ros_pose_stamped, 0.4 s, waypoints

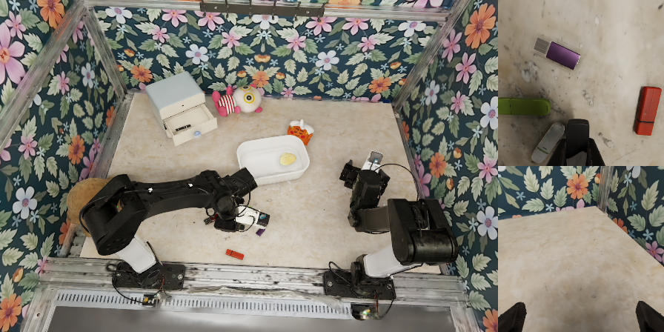R 354 -353 98, 90 -32 -31, -34 -94 1, 92. L 153 62 54, -3 -23 -97, -98 22 -2, 17. Camera -197 30 944, 54 0 -84, 4 -100 2
right_pose: {position: {x: 0.3541, y: -0.3530, z: 0.0980}, orientation: {x: 0.796, y: -0.135, z: 0.580, w: 0.104}}
right_gripper: {position: 0.0916}
left_pose: {position: {x: 0.1530, y: 0.0623, z: 0.0537}, orientation: {x: 0.619, y: -0.776, z: 0.080, w: 0.084}}
left_gripper: {position: 0.0168}

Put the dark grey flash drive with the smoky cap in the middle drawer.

right_pose: {position: {x: 0.3542, y: -0.3530, z: 0.0981}, orientation: {x: 0.796, y: -0.135, z: 0.580, w: 0.104}}
left_pose: {position: {x: 0.2968, y: 0.1279, z: 0.1359}, orientation: {x: 0.696, y: -0.706, z: 0.131, w: 0.024}}
left_gripper: {position: 0.0021}
